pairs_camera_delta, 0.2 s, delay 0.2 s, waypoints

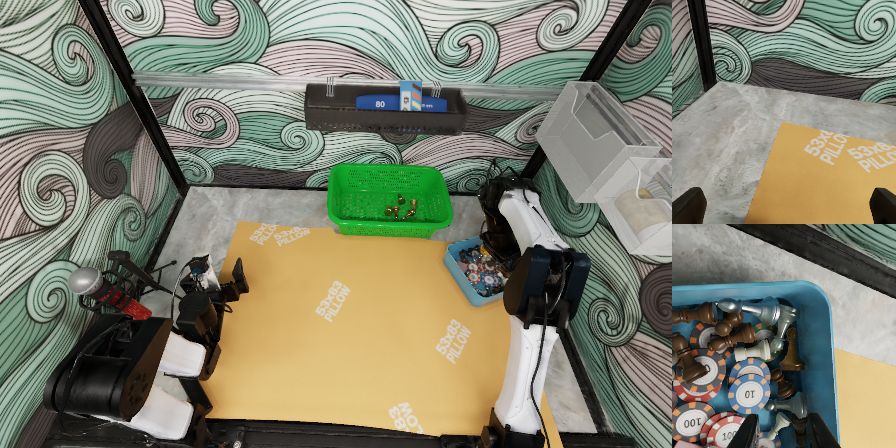R 443 105 843, 39 73 57, 22 52 -82, 29. L -290 105 806, -10 -69 71, 99 -13 2, 94. Camera 814, 1 -63 -78

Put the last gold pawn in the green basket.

R: position x=+8 y=+34 z=+14 rotation rx=-6.6 ry=+3.4 rz=+2.1 grip=+1 | L: position x=+0 y=+0 z=+0 rotation rx=+0.0 ry=+0.0 rz=+0.0
